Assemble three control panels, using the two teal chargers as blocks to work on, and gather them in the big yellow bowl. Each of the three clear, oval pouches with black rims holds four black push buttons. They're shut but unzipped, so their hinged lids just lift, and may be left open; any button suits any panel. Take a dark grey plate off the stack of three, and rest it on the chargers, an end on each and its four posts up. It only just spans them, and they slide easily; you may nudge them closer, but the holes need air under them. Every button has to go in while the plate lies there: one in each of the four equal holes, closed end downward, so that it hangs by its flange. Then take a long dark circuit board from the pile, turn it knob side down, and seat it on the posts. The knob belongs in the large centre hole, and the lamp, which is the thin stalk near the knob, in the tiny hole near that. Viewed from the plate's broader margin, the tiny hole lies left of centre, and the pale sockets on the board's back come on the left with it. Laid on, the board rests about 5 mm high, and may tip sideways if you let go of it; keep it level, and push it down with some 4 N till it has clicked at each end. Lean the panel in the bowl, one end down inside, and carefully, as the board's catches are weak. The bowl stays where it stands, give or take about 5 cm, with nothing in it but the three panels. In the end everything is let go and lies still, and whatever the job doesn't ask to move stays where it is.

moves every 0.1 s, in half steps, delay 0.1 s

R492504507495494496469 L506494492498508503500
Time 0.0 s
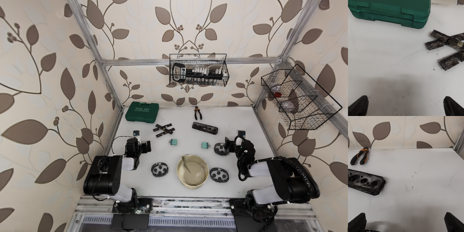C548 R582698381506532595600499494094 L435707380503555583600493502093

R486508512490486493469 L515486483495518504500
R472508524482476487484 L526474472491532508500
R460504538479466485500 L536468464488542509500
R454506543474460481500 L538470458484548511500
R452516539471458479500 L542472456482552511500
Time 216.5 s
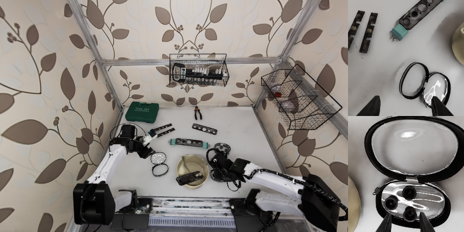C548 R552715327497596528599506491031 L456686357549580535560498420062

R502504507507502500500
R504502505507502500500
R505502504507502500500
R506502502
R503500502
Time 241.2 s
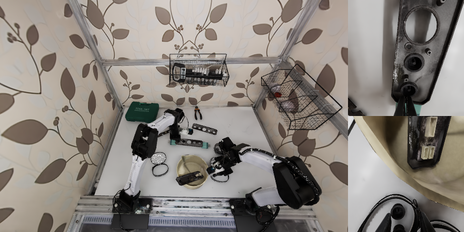C548 R545715330455589491459488590032 L492713387510599497500497400000

L503496500
L503496500
L503496500
L503496500
L503496500
L503496500
L502496501
hold
hold
L502496501
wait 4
L502482504504498498500
L504468508508498496500
L505470506508498496500
L502470507508500496500
L502470507508500496500
L502472507508498496500
L504474505508498496500
L504476505507498498500
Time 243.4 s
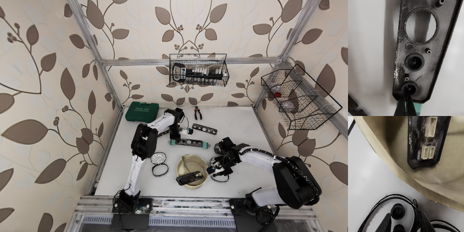C548 R545715330455589491459488590032 L493713387510599498500498400000

L502480504
L499492502
hold
hold
L500504497
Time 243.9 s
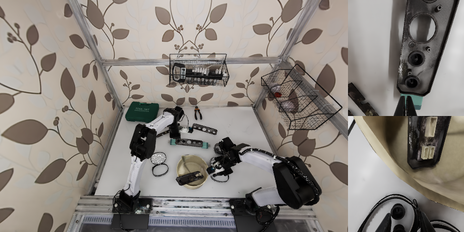C548 R545715330455589491459488590032 L493709388511599501500501400000

hold
hold
hold
L500504497
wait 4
L488484506501494496538
L475466514502488494538
L451462526504476488521
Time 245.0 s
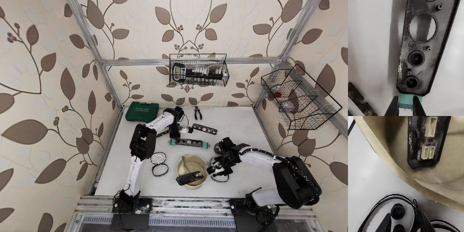C548 R545715330455589491459488590032 L492709388511599501501501400026

L432460539507466483500
L441470533505472484500
L443488537505470484500
L449502539506470482500
L457506531505474484500
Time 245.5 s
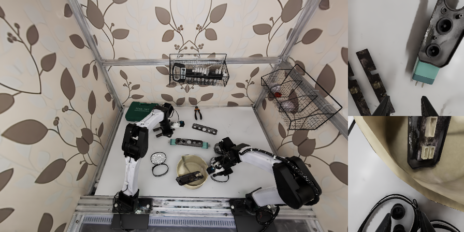C548 R545715330455589491459488590032 L479706394516599506521502402036

L451502536506472482500
L455494541509472482500
L459492539510474480500
L468492533509480484500
L477494528508484486500
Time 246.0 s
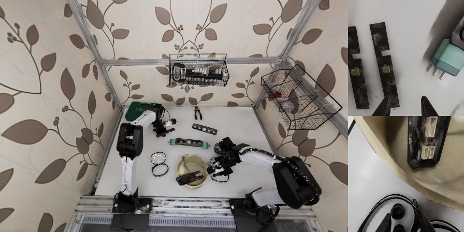C548 R545715330455589491459488590032 L468709398521597510538502408036

L483496523507488488500
L485498521507490488500
L484498518506490489500
L486496519507490490500
L487496518506492492500
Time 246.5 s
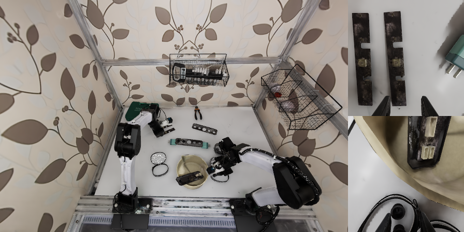C548 R545715330455589491459488590032 L464711400523597513544501410036

L487494518506492492500
L487494518504492491500
L489494514504494491500
L494494511503496492500
L498494509503498492500
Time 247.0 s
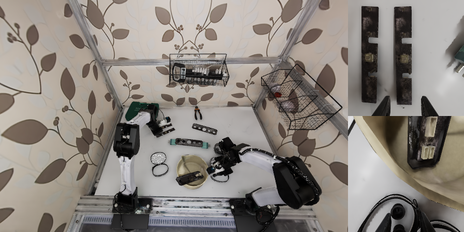C548 R545715330455589491459488590032 L462712401524596515548502412036

L501492508505498494500
L501494508505498494500
L500492507504498495500
L500490510504498495500
L498488509
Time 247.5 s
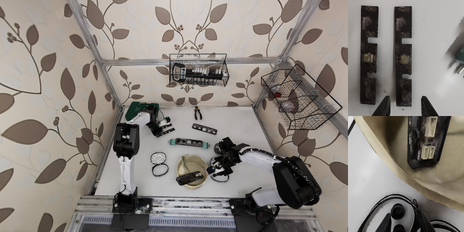C548 R545715330455589491459488590032 L462712401525596515548501412036

L500490507
L501492506
L501494506
L502496504
L500498503
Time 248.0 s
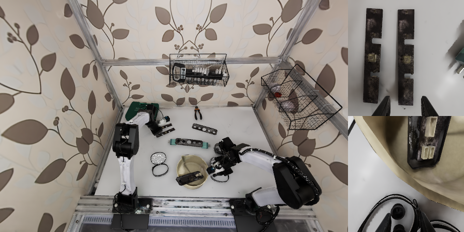C548 R545715330455589491459488590032 L462711402526595516549501413036

L500498503
hold
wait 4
R502508497494500498500
R506514492490500497500
R504514491490500497500
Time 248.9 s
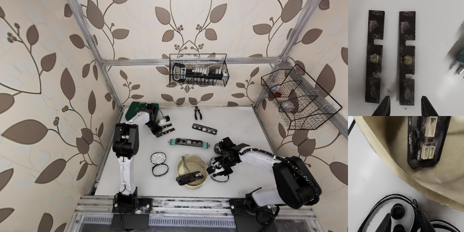C548 R545716330456589491459489590032 L462711403526595517549502413036

R506516489488500496500
R504516488490500497500
R505518486488500496500
R505520486486500495500
R505518486488500496500
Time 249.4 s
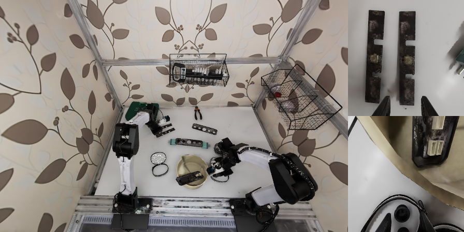C548 R546718329457589487459494591032 L462711403526595517549502413036

R506514489490500497500
R503508492494500498500
R503506492494500498500
R502506491
R502506491
R502504491
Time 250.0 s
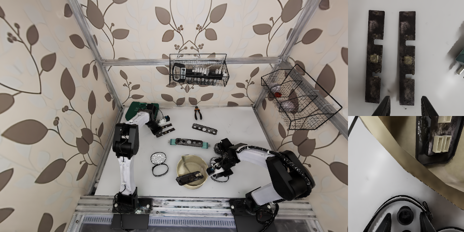C548 R547720328458590484459497591032 L462711403526595517549502413036

R502502494
R501502496
hold
hold
hold
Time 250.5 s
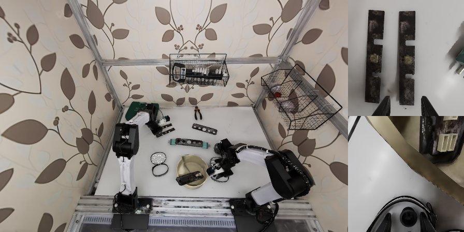C548 R547720327459590483459499591032 L462711403526595517549502413036

hold
R500500500500500500495
R500500500500500500495
R500500500500500500494
R500500500500500500494
R500500500500500500494
R500500500500500500494
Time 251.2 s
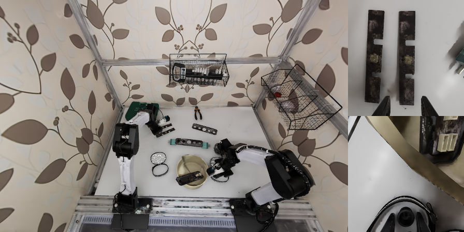C548 R547720327459590483459499591021 L462711403526595517549502413036

R500500500500500500494
R500500500500500500494
R500500500500500500495
R500500500500500500495
R498476499508500503507
R500450497515500506500
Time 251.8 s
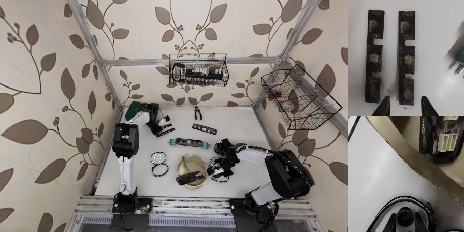C548 R547720327459590483459499591020 L462711403526595517549502413036

R497412500515502506500
R496386505511504506500
R492370514503506502500
R489362522499510502500
R483392533496518499500
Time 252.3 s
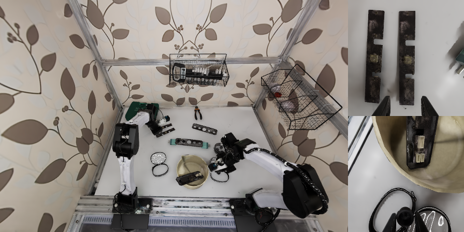C548 R546702331455589492460489591020 L462711403526595517549502413036

R478424541493526500500
R472450551491530498500
R479472539491524498500
R474488553497526500500
R470502565499530502500
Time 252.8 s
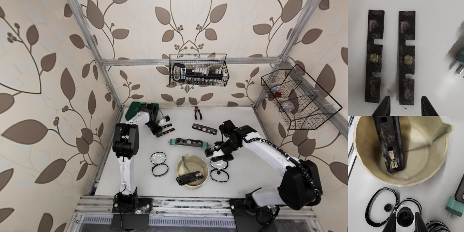C548 R541689339454589494472492596020 L462711403526595517549502413036

R460508585502534501500
R465502578506528502500
R464504583510528503500
R463510587510530503500
R456518597510532503500
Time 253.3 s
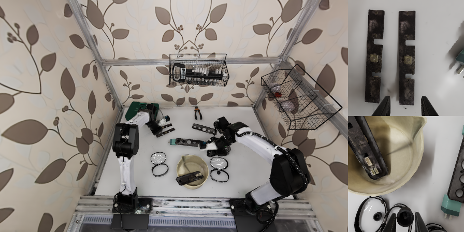C548 R536694350455589497489498599020 L462711403526595517549502413036

R465510578510526503500
R465510581512526504500
R463510587512528504500
R455520601509532504500
R463512580509526504500
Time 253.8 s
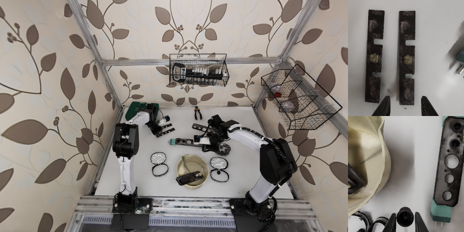C548 R531701362456590502504500600020 L462711403526595517549502413036

R463510580511526506500
R462506582512526504500
R460510588512526504500
R462512582510526503500
R475500561510520503500
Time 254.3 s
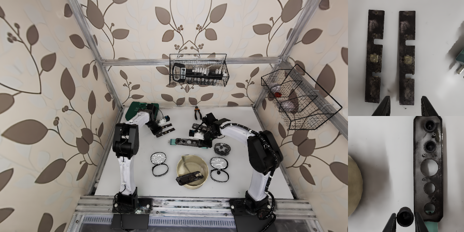C548 R526706371457590507517501599020 L462711403526595517549502413036

R476500552512516504500
R478500546512512504500
R478506546512510504500
R480506545510508503500
R481502543510508503500
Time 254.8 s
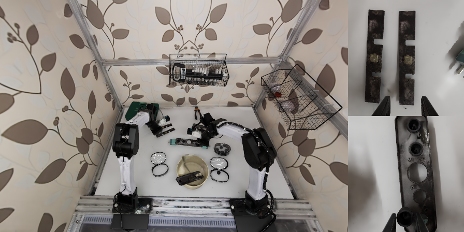C548 R524710376458590509524502597020 L462711403526595517549502413036

R479498542512508504500
R480498540512508504500
R482500539512508504500
R481498536512506504500
R482492534512504504500
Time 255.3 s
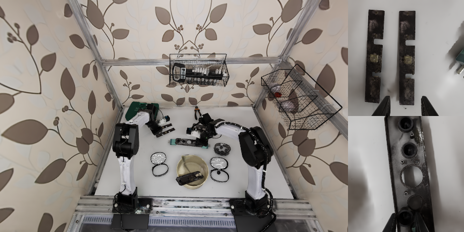C548 R523713378458590510527502596020 L462711403526595517549502413036

R485488531512504504500
R485486531512504504500
R486486529512504504500
R486486529510504503500
R487488525510502503500
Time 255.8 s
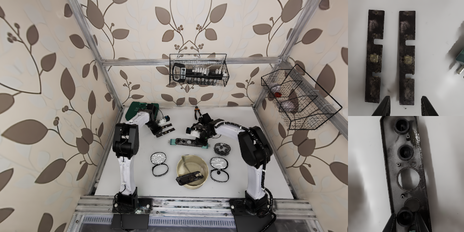C548 R522713380457590512528500596020 L462711403526595517549502413036

R491494516507502500500
R498500506
hold
hold
hold
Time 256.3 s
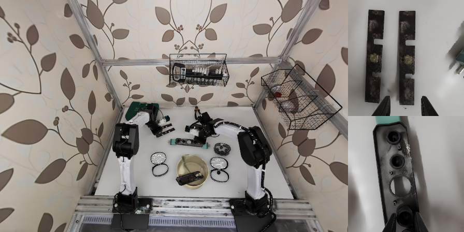C548 R521712382457589516529497596020 L462711403526595517549502413036

hold
R502508497
R504512495497500498500
R504514495
R505512494
R505510494497500498500
R504508495
R504508495
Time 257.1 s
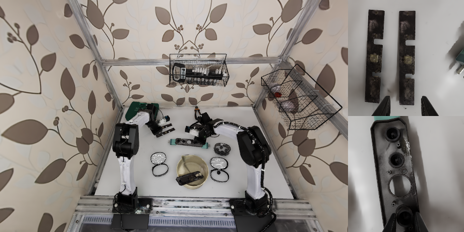C548 R521713382458589515529497596020 L462711403526595517549502413036

R505508494
R502506494
R502504494
R504504495
R504504495
R502504494
R504504495
R502504497
hold
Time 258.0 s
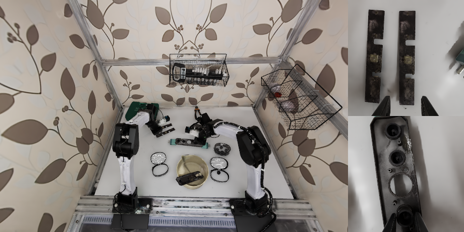C548 R522714382458590515529498596020 L462711403526595517549502413036

hold
hold
R501500498498500499515
R501500498498500499515
R501500498498500499509
hold
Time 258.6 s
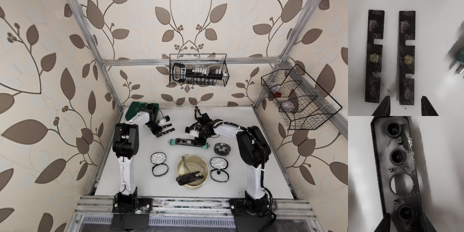C548 R522714382459590514529498596034 L462711403526595517549502413036

hold
hold
R500470503505502504500
R502440501510506507500
R511422486510520507500
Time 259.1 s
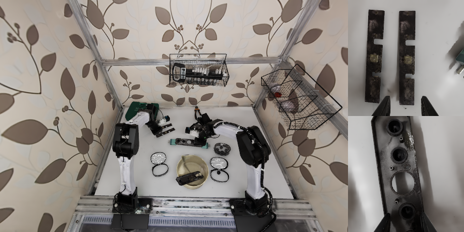C548 R522715381459590513529499596034 L462711403526595517549502413037

R521406471510536510500
R529416457508548509500
R530436455506554509500
R529456457504556508500
R531466461503558510500
